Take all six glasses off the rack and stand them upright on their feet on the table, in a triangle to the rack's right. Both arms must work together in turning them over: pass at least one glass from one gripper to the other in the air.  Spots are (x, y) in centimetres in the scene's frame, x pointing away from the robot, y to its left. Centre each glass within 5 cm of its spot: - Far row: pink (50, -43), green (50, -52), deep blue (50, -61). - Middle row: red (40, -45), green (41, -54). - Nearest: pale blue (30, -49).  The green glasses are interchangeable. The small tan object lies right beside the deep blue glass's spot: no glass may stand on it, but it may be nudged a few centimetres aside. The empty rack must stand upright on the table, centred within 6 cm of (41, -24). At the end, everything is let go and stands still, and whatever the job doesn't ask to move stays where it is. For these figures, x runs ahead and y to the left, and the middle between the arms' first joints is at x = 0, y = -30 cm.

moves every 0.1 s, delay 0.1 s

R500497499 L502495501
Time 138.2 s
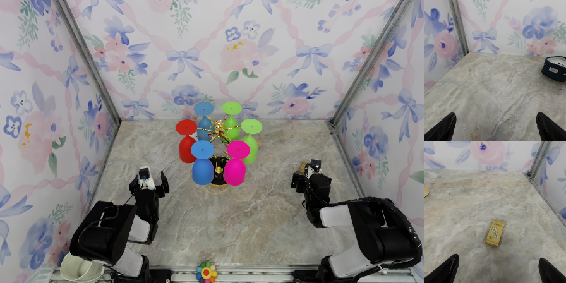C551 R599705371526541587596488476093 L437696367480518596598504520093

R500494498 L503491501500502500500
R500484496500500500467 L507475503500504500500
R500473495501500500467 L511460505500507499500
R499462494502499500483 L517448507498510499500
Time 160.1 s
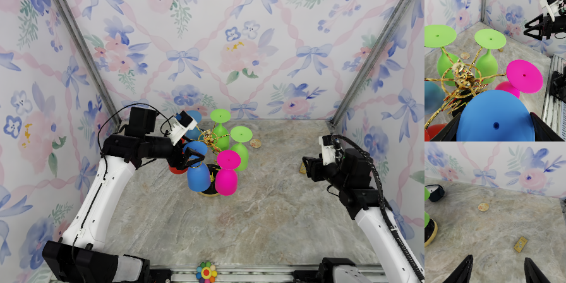C551 R585663362484549586598500518060 L489640355579553531546481413074

L500499507
L499498508
L499498508
L499498509
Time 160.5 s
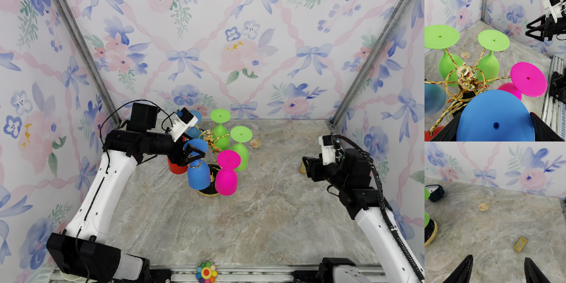C551 R585663362484549586598500518060 L489640357579554530546479414074

L498498508
L496498507
L492498503
L490497500
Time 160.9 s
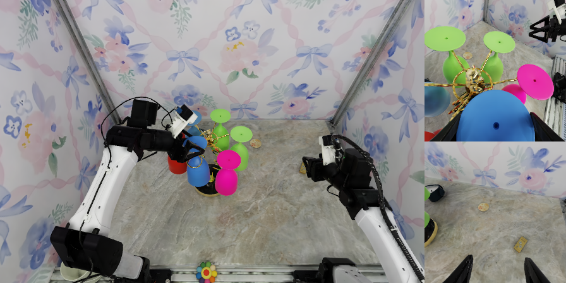C551 R585663362484549586598500518060 L488640360579554531547480414074

L488496496501502499490
L488493492502502499490
L488496490501503499490
L487498488500503498490
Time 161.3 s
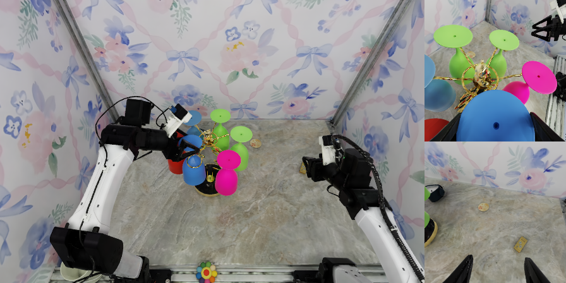C551 R585663362484549586598500518060 L483640361578554531548480414074

L487496484501503498490
L488495481501503498490
L492495480501503498490
L495497481500503498490
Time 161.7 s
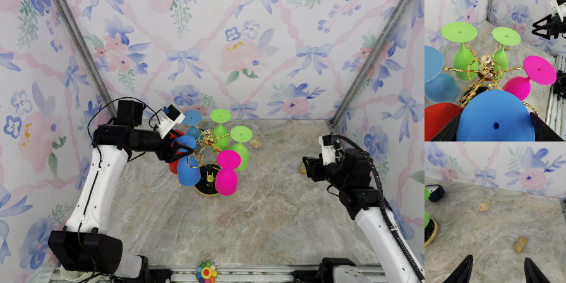C551 R585663362484549586598500518060 L479639359579553532548482414074

L498500485499503499490
L499502489498502499490
L500502491498502499490
L500502492
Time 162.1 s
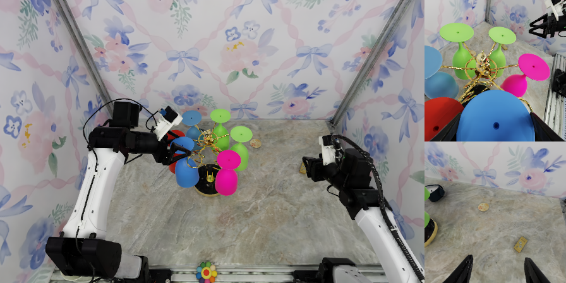C551 R585663362484549586598500518060 L478639357579553532547482414074

L500502492
L500502492
L500502492
L500501492
L500502492
L500501493
L500501493
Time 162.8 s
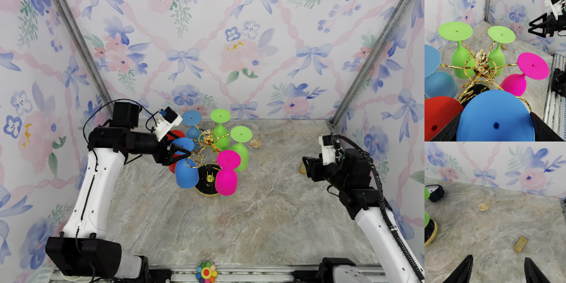C551 R585663362484549586598500518060 L478639357579553531547481413074

L500500494
L500500494
L500500494
L500500494
L500500494
L500500494
L500500495
L501500496
L501500498
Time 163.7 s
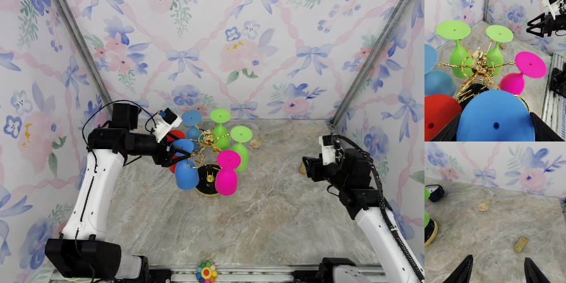C551 R585663362484549586598500518060 L478639355580552530546481413074

hold
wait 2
R498497500501499501500 L498497498498499499490
R497493499503499503500 L497494496497498499490
R492485499507496507500 L493493489491495499490
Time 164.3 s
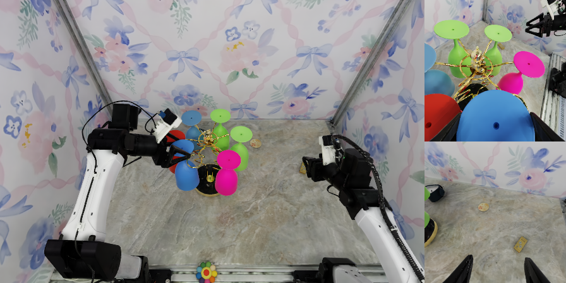C551 R585663362484549586598501518060 L478639355580553530546479414074

R487476499511494512500 L490492483487493499490
R482467498516492516500 L490491479480491497490
R477462497518489518500 L491492477474489495490
R476460497519487519500 L497491478470489493490
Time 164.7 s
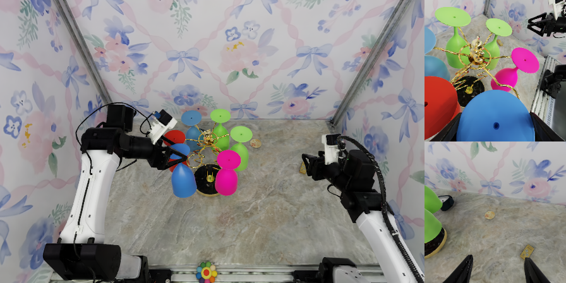C551 R582657362474537589597510524060 L475638350579556527551466421074

R476458497519486519500 L501490480468489491490
R476455496519485518500 L509487486467489488490
R475452494520483518500 L513486492466488486490
R475449491522482517500 L519482501464486484490
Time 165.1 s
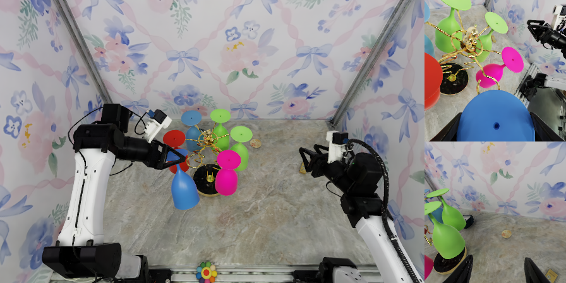C551 R576646362459516590590521537060 L475634345581555521555442440074

R475449489522481516500 L524477508464484482490
R475449488522480514500 L528474516465482481490
R476449488522480512500 L529473523467480480490
R476451487521479511500 L530473532470479479490
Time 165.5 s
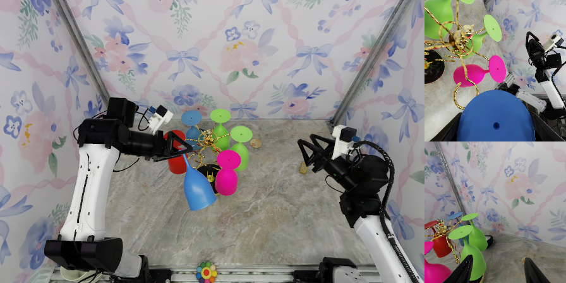C551 R569632360444491582579524557060 L483628346586547517551419472074

R476452485521479509500 L531472539473477479490
R477449482522479508500 L532475544476476477490
R476445479524478507500 L532475545480475477490
R475443478524479506500 L529474547485474476490
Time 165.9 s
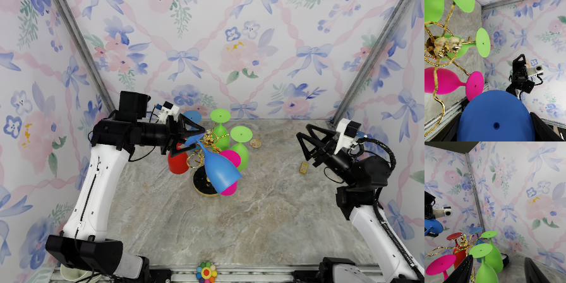C551 R564621359431472567565519574060 L493624355591536522536407505074

R476445478524481506500 L527469549489472474490
R476456482519485504500 L525468549493472471490
R477466488515488503500 L523465548496471469490
R478478495509493502500 L516464540500475473490
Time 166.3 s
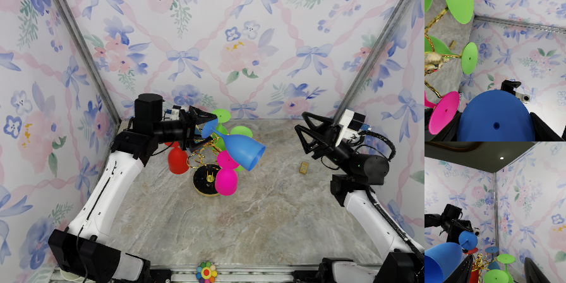C551 R556608355423457548551504586060 L503624365590523537513405527074

R480488502504496502500 L508461533503479477490
R485494505 L501463524506484483490
R491496509 L498471518506488488490
R497496510499503502500 L498479513505491492490
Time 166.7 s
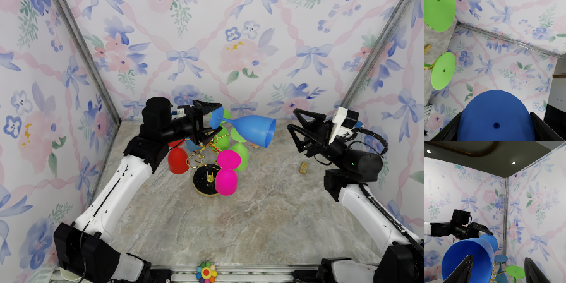C551 R551606354420456540545499589060 L506619370588510547495404529074

R499497510498503502500 L497483511505493494490
R499497510498503502500 L498485509505494496490
R499498509497502503500 L498486509505494496490
R499498509497502503500 L498487509505494497490
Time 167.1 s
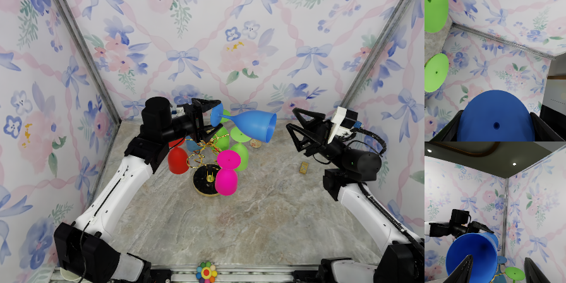C551 R550605354420455540546498589060 L505618371587508548493405529074

R500498509497502502500 L498487509505494497490
R500498509497502502500 L498487508505494497490
R500498509497502502500 L498487508505495497490
R500498509497502502500 L498487508505495497490
R500498509497502502500 L498487508505495497490
R500498509497502502500 L499487508505495497490
R500499508497502502500 L498488508505495497490
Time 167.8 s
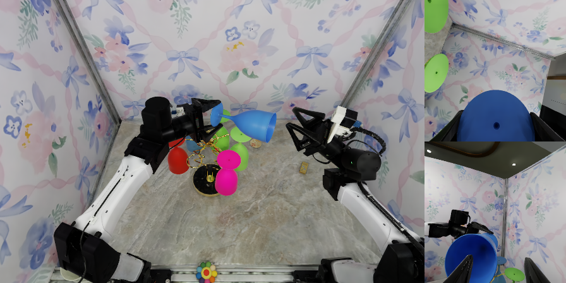C551 R550605355421455541547499588060 L505617371587508549492405529074

R500500506497501502500 L499488508504495497490
R500501503 L499490507504496497490
R500500502 L499490507503496497490
L499490506504496497490
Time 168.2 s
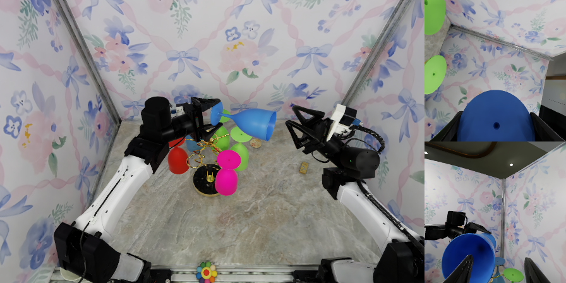C551 R551605356422454543548501588060 L505617372587507550491404528074

L499491506503496498490
L499491506503496498490
L499492506503496498490
L500492506503496498490
L500492506503496498490
L500492506503496498490
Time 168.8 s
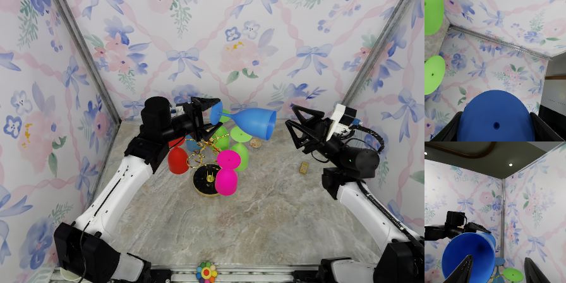C551 R551605356422454543548501588060 L505616372586507550491404528074

L499492506503496498490
L499492505503497498490
L499492505503497498490
R496501501500500500490 L500492505503497498490
R492501501500500499490 L500492505503497498490
R483502503500501499494 L500492505503497498490
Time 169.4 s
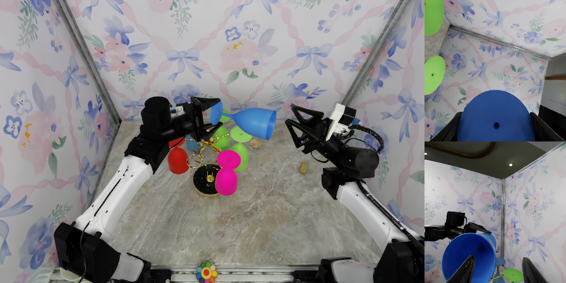C551 R549605356422454543547502588051 L505616372586507550491404528074

R477503506 L499492505503497498490
R475502509500502499489 L499492505503497498490
R477502513500503499490 L500492505503497498490
R481499514501504499495 L500493505503497498490
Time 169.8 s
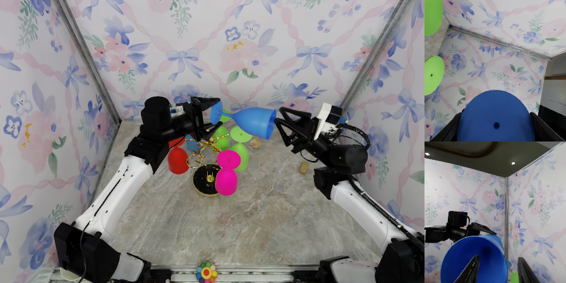C551 R541605358421455542545503589040 L505616372586506551491404527074

R483497513501504499500 L500493505503497498490
R487496511502504499500 L500494504502497498490
R491496508502503499500 L500494504502497499490
R496498505502503499460 L500495504502498499490
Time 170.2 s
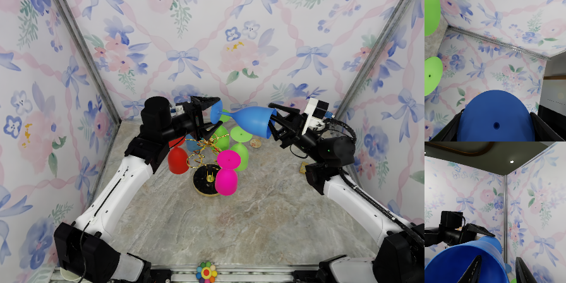C551 R535604361422456543547503588040 L505616372586505551490404527074

R499499502502502499460 L500495504502498499490
R500499500502501499483 L500495504502498499490
R500499500502501499484 L500495504502498499490
R500499500502501499485 L500495504502498499490
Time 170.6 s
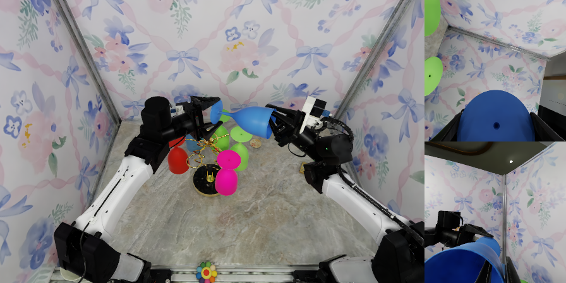C551 R535604362422456544547503588016 L505616372586505551490404527074

R500499500502501499485 L500495504502498499490
L499495504502498499519
L499495503502498499519
R503499498 L496496501502498499514
R506496496 L494498498
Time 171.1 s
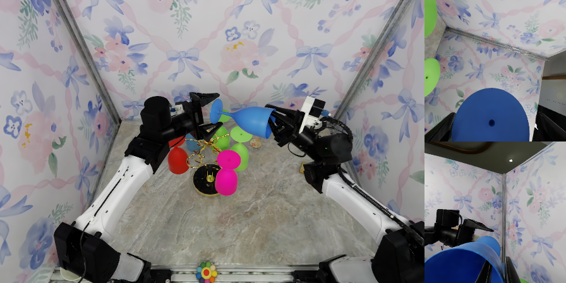C551 R535605362421457544548502588016 L505614373585504552489404525092

R513495493 L487500492
R520495491501501500490 L481501486500499501500
R529497498497503497490 L481503477502497507500
R534499503494504494490 L484505472504496512500
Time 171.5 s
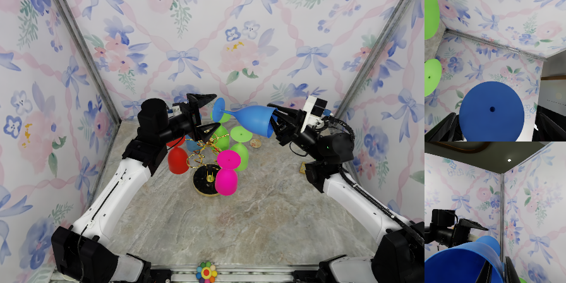C551 R539604364423457547551502586015 L501614370584503554489403523092

R537507519488507489490 L494514469506495520500
R537512534483508485490 L501525471506492526500
R537518542480509483490 L507535473506491533500
R535528547477508481490 L506538476506489537500
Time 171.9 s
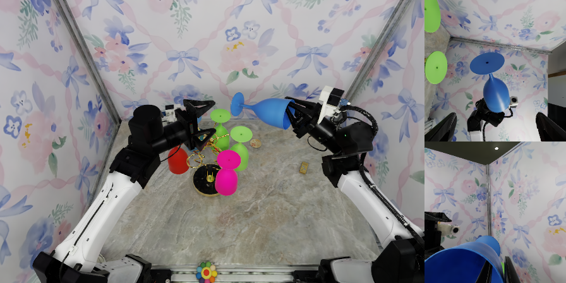C551 R553603373426471561562506578015 L503614359581511558505401513092

R535548551471507480490 L501536479508488540500
R537559551467506480490 L496528479510488542500
R537567544465504481490 L492523479512490542500
R536570537465502482490 L489521480512490543500
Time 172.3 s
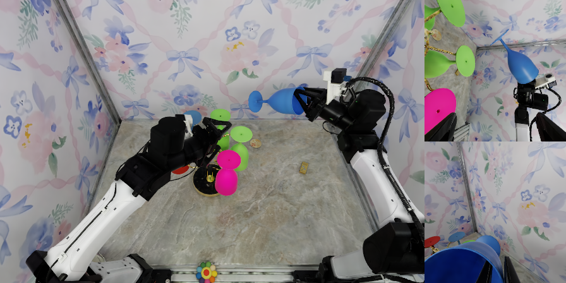C551 R566613392432503573573513567015 L508621350570532564538408504092

R534572528467502483490 L487524482512491544500
R531572521469501485490 L487526484511492545500
R532574517470503485490 L487529486511493546500
R534572516472505484490 L486529487512494547500
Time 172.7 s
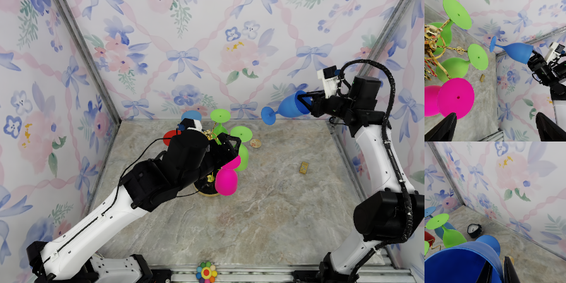C551 R577633404439536571579520558015 L510625342555545571568427494092

R535570515475507483490 L485527486513495547500
R536568513477508483490 L484524486514495547500
R537568512479510482490 L483521488514495546500
R539568514482511480490 L483519490514496544500
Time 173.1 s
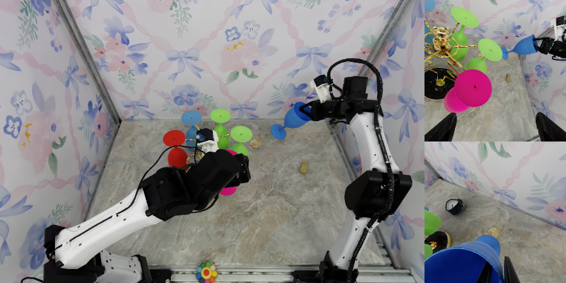C551 R587655411455563563587517546015 L513631335537552577590458486092

R538567513484511480490 L482519500513496540500
R536564514487510480490 L482519507512496536500
R528551511491507485490 L484520519510497528500
R522539509495505489490 L487522526507497522500
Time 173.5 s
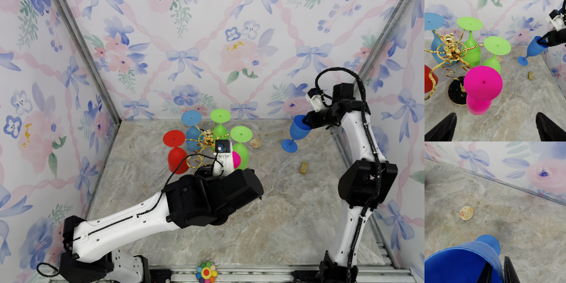C551 R598677414476581554594505534014 L513635334522551583597486483092

R512523505499503494490 L490522526504498516500
R506515504 L492517523503498512500
R501511503 L496512514502499509500
R499503503503499502490 L496511507501500508500
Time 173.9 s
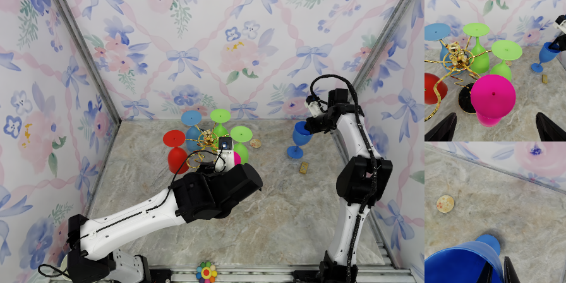C551 R602684414484584551595500530014 L511638341517549585599493484092

R498498504503499502490 L495512504500500508500
R497497503503499503490 L494513503499499509500
R497497502503499503490 L493512502499499509500
R497497502503498503490 L492511502499499508500
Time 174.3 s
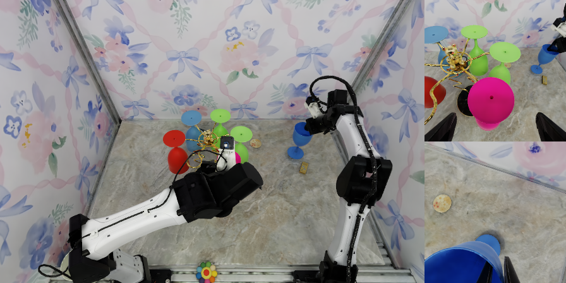C551 R602684415485584552595499530014 L512639341518549586598494483092

R496498502502498503490 L492511502499499508500
R496498501502499503490 L492511502499499508500
R496498501502499503490 L492511502499498508500
R496498501502499503490 L492511502499498508500
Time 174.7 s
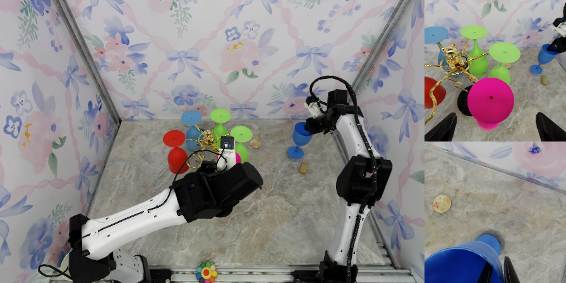C551 R602684415485584552595498530014 L512638341518548586598494483092

R496498501502499503490 L492512502499498508500
R496498501502499503490 L492512502499498508500
R496498501502498504490 L492511502499498508500
R496498501502498504490 L492512502499498508500
R496498501502498504490 L492511502499498508500
R495498501502499504490 L492511502499498508500
R495498501502499504490 L492512502499498508500
R496498501502499504490 L492511502499498508500
R496498501502498504490 L492511502499498508500
R496498501502498504490 L492512502499498508500
R496498501502499504490 L492511502499498508500
R495498501502499504490 L492511502499498508500
R496498501502499504490 L492512502499498508500
R495498501502498504490 L492511502499498508500
R496498501502498504490 L492511502499498508500
R495499501502499504490 L493513505499498508500
R494500501501499504490 L493515508499498508500
R493503500501499504490 L495520515499498508500
R492505499500498504490 L497525521498499509500
R491507499499498504490 L500528523498500508500
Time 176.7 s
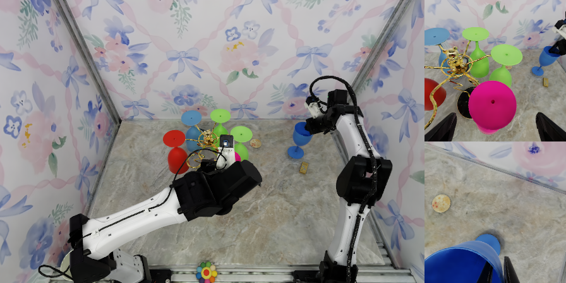C551 R602684415485584552595498530014 L512640345516548587599494485092

R489508498499499505490 L503528523497501508500
R489509498498499505490 L503525517497502507500
R490511498498499505490 L503521514498502506500
R492509499499499504490 L501518507498502506500
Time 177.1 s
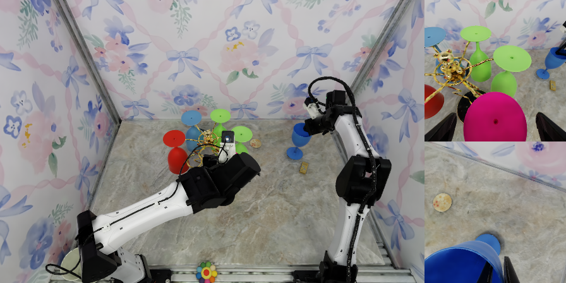C551 R601685415485585551595499531014 L513644351515548587599496486092

R494510499499499504490 L499515504497501506500
R494510499499499504490 L498514502497501506500
R494510499499500504490 L497515501497501506500
R494510500500499504490 L497514501497500506500
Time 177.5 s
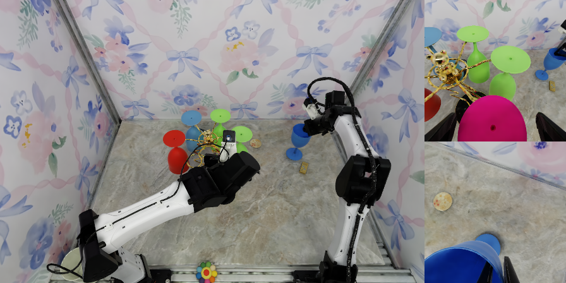C551 R601686414485585550595499531014 L514644352516547587599495485092

R494510500500499504490 L496514501497500507500
R494508501500499505490 L495515501497500507500
R494505502501499504490 L495514501497500507500
R494505502501499504515 L495514500497500507500
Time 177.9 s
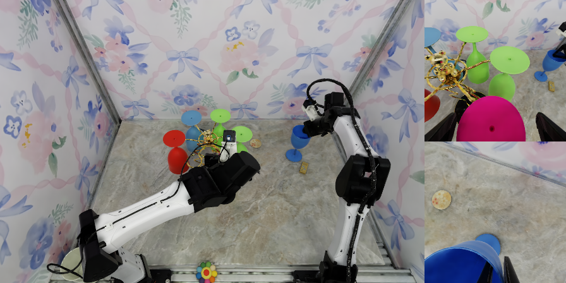C551 R601688414485586549595499531014 L514644352516547587599495485092

R494505502501499504515 L495514500497500507500
R494505501501499504513 L495514501497500507500
R494505500500499505500 L495514501497500507500
R494506500500499505500 L495514500497500507500
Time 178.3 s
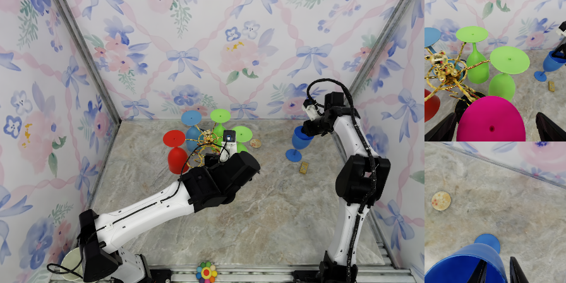C551 R601687415485585550595499531027 L514644352516547587599495485092

R494506499500499505500 L495514501497500507500
R494505499500499505500 L495514501497500507500
R494505499500499505500 L495514500497500507500
R494502499500499505500 L495514500497500507500
R494500499500499505500 L495514501497500507500
R494495499500499505500 L495514501497500507500
R494490498500499505500 L495514501497500507500
R495481497500499505500 L495514501497500506500
R496477495500499505500 L495514500497500506500
R498476487501499506532 L496514500497500506500
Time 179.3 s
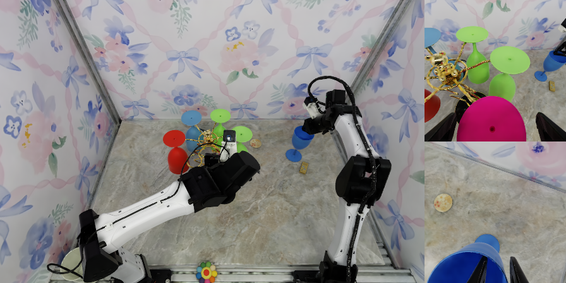C551 R601681415485584552595498531027 L514645352516547587599496485092

R501479479502499507532 L496513500497500506500
R504475467505499508517 L496513500497500506500
R508461460510499509500 L496513500497500506500
R511451465515499509500 L496512499497500506500
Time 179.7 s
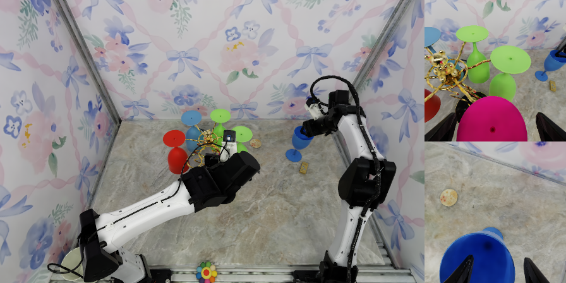C551 R602681406483585549595502530059 L514645352515548587599496485092

R509450474518498508500 L496512499497500506500
R503464484515496507500 L496511499497500505500
R498478488511496507500 L496509499498500504500
R496487494508496506500 L496508499498500504500
